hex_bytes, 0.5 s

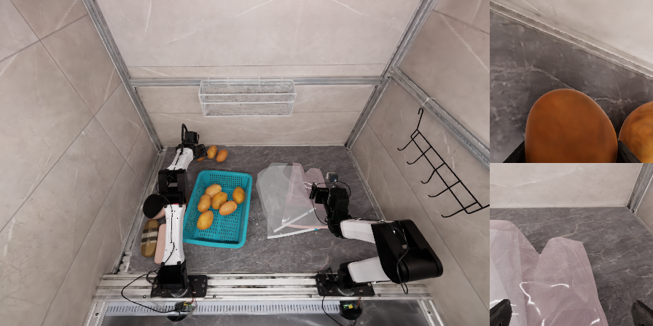R 357 757 504, 13 32 94, 99 -5 -12, 92. L -272 839 779, -3 79 61, 93 -21 32, 62. Camera 879, 0 76 65, 100 1 0

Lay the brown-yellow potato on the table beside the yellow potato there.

8008008008008008000008147F98048088177FC594
